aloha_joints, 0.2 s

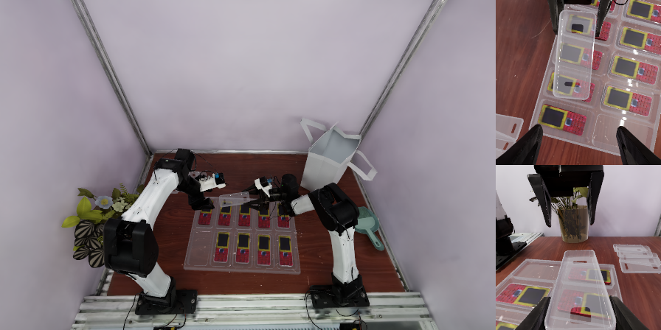R joints 25 124 57 65 -72 1, 343 24 138, -10 99 -2, 99 10 -5, 55. L joints -9 94 84 -68 30 67, 314 164 188, 8 -52 -85, -99 -17 1, 74. Camera -127 56 903, 65 -5 -76, -4 -100 3
[-0.162, 1.639, 1.459, -1.187, 0.523, 1.168, 0.78, 0.429, 2.158, 1.003, 1.131, -1.254, 0.021, 0.58]

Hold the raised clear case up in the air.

[-0.163, 1.641, 1.460, -1.206, 0.523, 1.166, 0.79, 0.347, 2.060, 0.922, 1.126, -1.306, 0.005, 0.14]
